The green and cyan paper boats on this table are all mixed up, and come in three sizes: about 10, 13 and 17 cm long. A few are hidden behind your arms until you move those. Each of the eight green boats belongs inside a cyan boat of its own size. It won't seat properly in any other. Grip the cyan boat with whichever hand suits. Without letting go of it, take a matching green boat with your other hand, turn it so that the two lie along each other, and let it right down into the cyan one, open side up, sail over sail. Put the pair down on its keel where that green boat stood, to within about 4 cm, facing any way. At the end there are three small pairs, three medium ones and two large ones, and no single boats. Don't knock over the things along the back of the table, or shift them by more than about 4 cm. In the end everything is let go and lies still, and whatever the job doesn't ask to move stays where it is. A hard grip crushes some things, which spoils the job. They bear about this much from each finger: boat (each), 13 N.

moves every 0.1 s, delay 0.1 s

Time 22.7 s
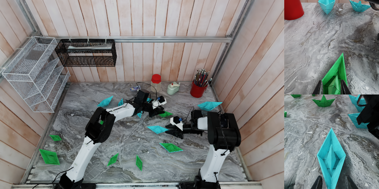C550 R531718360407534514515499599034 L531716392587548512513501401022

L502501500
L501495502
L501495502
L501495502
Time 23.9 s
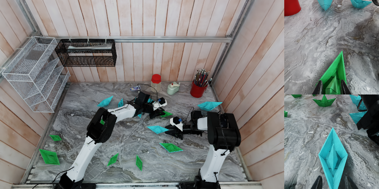C550 R531718360407534514515500599030 L532718391587548511512500401022

R500499501500500500490
R501499502
R501499502
R501499502
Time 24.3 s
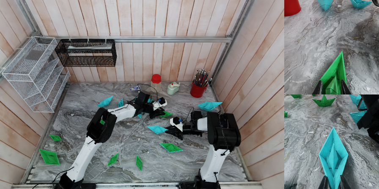C550 R531718359407534514515501599019 L532718391587548511512501401022

R501499502 L500500499499500500486
R501499502 L500500499499500500486
L500500499499500500494
hold
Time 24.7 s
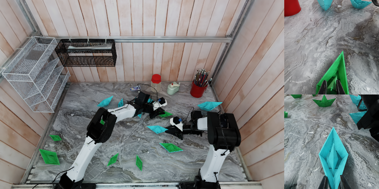C550 R531718360407534514515501599019 L532718391587548511512500401010

hold
hold
hold
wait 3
R499496501501500500500
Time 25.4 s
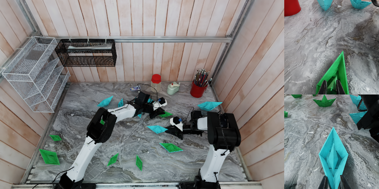C550 R531718360407534514515500599019 L532718391587548511512500401010

R499492502502500501500
R499487503503500501500 L500494501501500499500
R499481503504500502500 L501488501502500498500
R499474502503500501500 L501477502504500497500
R499469500 L502465502505500496500
R501472502500500501500 L501459501504500497500
R504479503498501500500 L500454500504500497500
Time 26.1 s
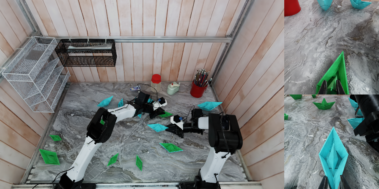C550 R531713360407534514515498599019 L532717391587548511512500401010

R508488511496502500500 L491443503503502499500
R510493517496503500500 L482436506502503500500
R515495529497505499500 L475429507502505501500
R518499536497507499500 L467428509502505502500
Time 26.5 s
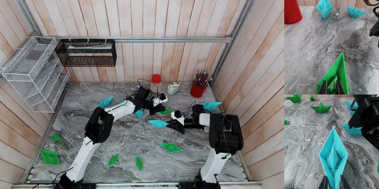C550 R533709365407535515516499599019 L531706392587548509510499401010

R520499541497508499500 L465442506501505504500
R521498545497509500500 L467459499500506505500
R520496545499509502500 L477482493499506506500
R518495543500508503500 L485497490499507506500
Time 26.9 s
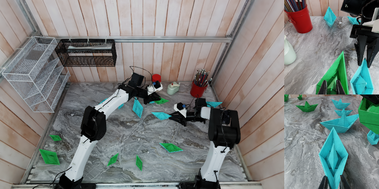C550 R538708379409536521523500597019 L522689397587549508508502400010

R512502528501505502500 L504509490500505503500
R507508516501503501500 L519519492501502501500
R503509505 L524529491499501502500
R502508502 L526533489498501502500
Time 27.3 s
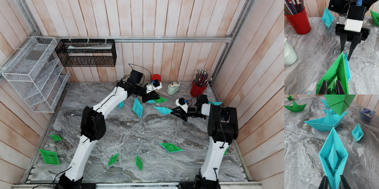C550 R541710387410535525527500596019 L522686396587550506505503400010

R502506501 L521531490498501503500
R502506499499501502500 L514526494498500503500
R502506498 L506520500
R502505498 L502516502
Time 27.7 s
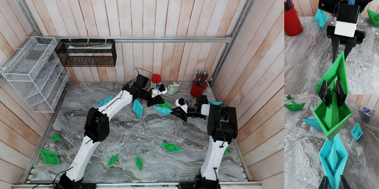C550 R541711388410535526527499596019 L529691392586550502502501400010

R502503498 L502513503
R502502498 L502512502
R502502498 L502512502
R501501498 L501512502
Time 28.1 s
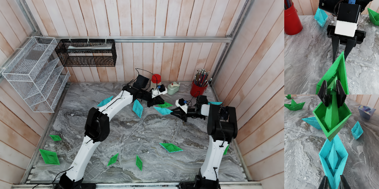C550 R542712388410535526528500596019 L529692392586551502502501400010

L501511501
L501510500
L501508499
L501505498
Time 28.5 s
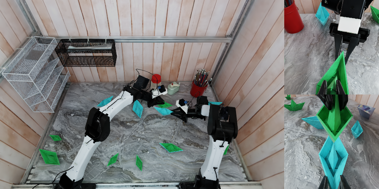C550 R542712388410534526528501596019 L529694393585552503503501400010

L500502499
hold
L500498500
L500498500
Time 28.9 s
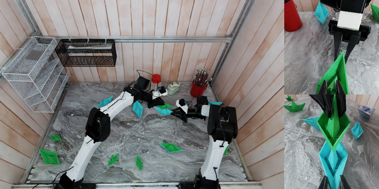C550 R542712388410534526528501596019 L529696393585552503503501400010

L500498500
L500498500
L500498500
L500498500
L500498500
L500498500
L503498500501499500500
L507499500502497501500
L510500498503497501500
L512501496502498501500
L508501497
L504500501503499499500
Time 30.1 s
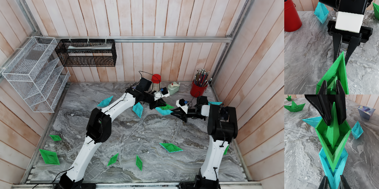C550 R542712388410534526528501596019 L532697391584553505504502400010

L501505505502499497500
L499509507502499495500
L499510506501499494500
L499509505501499493500
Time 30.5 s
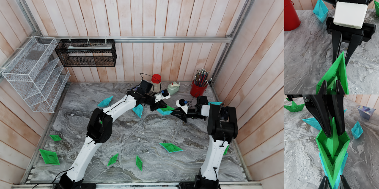C550 R542712388410534526528501596019 L533702391585553505505502400010

L500505503501500494500
L500502503502501496500
L499497503502501497500
L498499502
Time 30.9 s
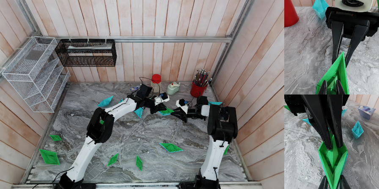C550 R542712388409534526528501596019 L533707391586551506506501400010

L497502502
L497503501
L497500501500501498511
L497500501499501499511
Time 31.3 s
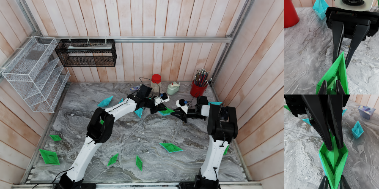C550 R542712388409534526528501596019 L534707391586550506506502400011

L496499501499501499508
L496499502
L495488502500501498500
L494478502501500498500
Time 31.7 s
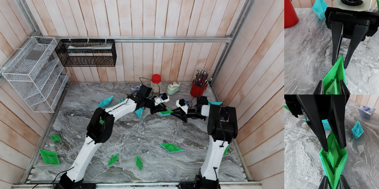C550 R542712388409534526528501596019 L534707391587550505505502400020

L492470502
L491462501502500498500
R500502501 L489455501503501498500
R500505501501500499500 L488447501504501497500
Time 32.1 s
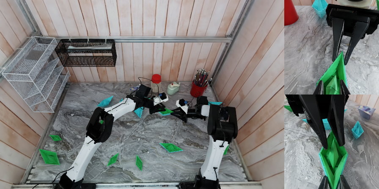C550 R542712388409534526528501596019 L532707391586551504505499400020

R500509501 L484448488506508498500
R500512501 L479453474508514499500
R500513501 L474464456508520500500
R500513500 L469477443506524502500
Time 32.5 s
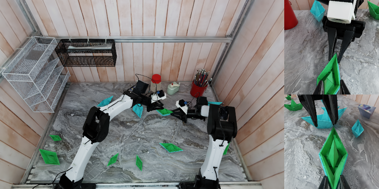C550 R542714388409534526528501596019 L527699388586551500499501400020

R500511500 L466489432504527503500
R500509500 L464496426504528503500
R500507500 L461499421503529502500
R500506500 L460498418504529501500
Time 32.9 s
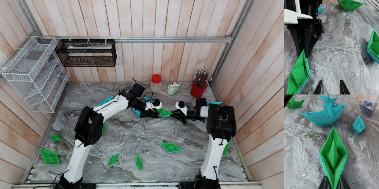C550 R542717388409534526528501596019 L518700369581555481475502403020

R500505499 L461496418504530499500
R500504499 L460497417503530499500
R500503499 L462499417503530498500
R500503500 L463501417501529498500
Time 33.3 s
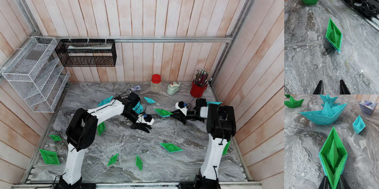C550 R542718388410534526528501596019 L506704348572558462451504413020

R500503499 L464501422500528498500
R500503500 L466501428500527498500
R500502500 L470502439500524498500
L473504447500521498500
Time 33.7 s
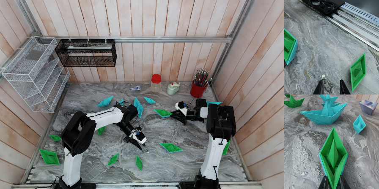C550 R542718388410534526528501596019 L497709326559558444430504429020

L481504464498513500500
L487505477497507502500
L491500487497503503500
L493498490497502503500
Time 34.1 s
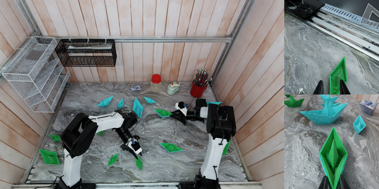C550 R542718388410534526528500596019 L493712317553557437422504438020

L494497490497502503500
L494497490497502503500
L494497491497502503500
L494497491497502503500
L494497491497502503500
L495497492498502503500
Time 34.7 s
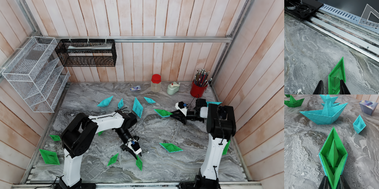C550 R542718388410534526528500596019 L493712316553556436421504438020

L496498495
L497499497
L498499500
hold
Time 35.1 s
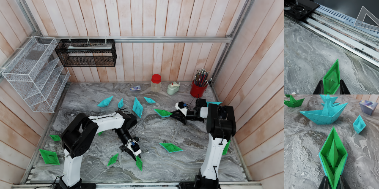C550 R542718388410534526528500596019 L492712314550556434420500439020

hold
hold
L501499501
L501498501
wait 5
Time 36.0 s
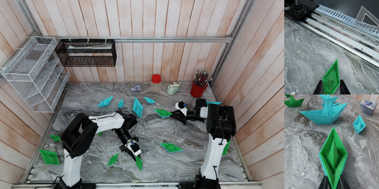C550 R542718388410534526528500596019 L492711314550557434420501440020

hold
hold
R500501500499500500516
R500500500500500500516
R500491500501500501510
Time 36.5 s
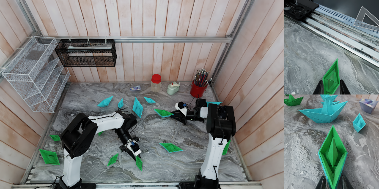C550 R542720388410535526529501596029 L492711314550557435420501440020

R499478500503499502500
R499471499503499503500
R499465499504499503500
R500458499504499503500
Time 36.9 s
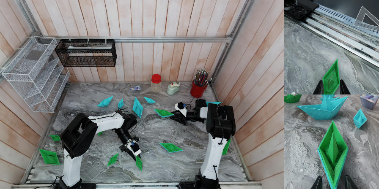C550 R542720387411537526529502596034 L492711314550557435420501440020

R501454500504499502500
R512455499501507500500
R523458498497514498500
R535464493494524497500
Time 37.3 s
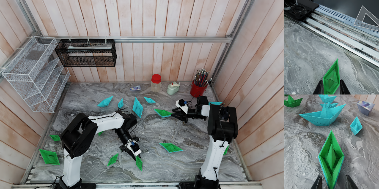C550 R544713388412538529531500595034 L492711314550557435420501440020

R542470491492530496500
R547477489492536496500
R551478492494540495500
R555480491496544495500
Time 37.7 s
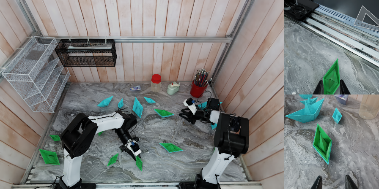C550 R557707384428548549559505581034 L492711314550557435420501440020

R558480491498547495500
R560482490501550495500
R562482489503552495500
R562483487506553495500
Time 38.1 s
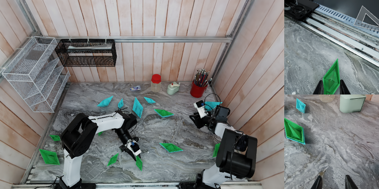C550 R573706378461557572589503546034 L492711314550557435420501440020

R562483486508554496500
R560484484510553497500
R559484483512552497500
R553490484512549498500
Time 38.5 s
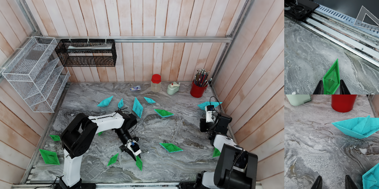C550 R590707372505559580600497497034 L492711314550557435420501440020

R549495484512546499500
R537500489513538501500
R529506492513532503500
R515505497510519502500
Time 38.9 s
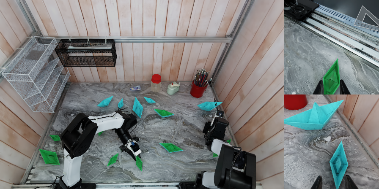C550 R603712366538558572590495456034 L492711314550557435420501440020

R505500501508509501500
R501490505509503500500
R500488506509501500500
R499489505508500500500
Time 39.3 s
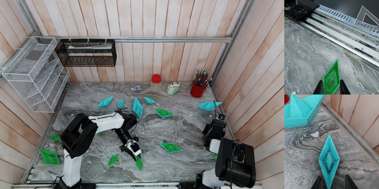C550 R606716364545558568584497446034 L492711314550557435420501440020

R498490504507500500500
R498490504507500500500
R498490504506500500500
R498490504506500500500
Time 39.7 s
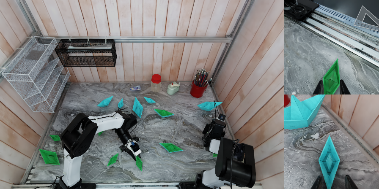C550 R606716364546557568584498446034 L492711314550557435420501440020

R499491504505499500500
R499492503504499500500
R499494502
R499496501
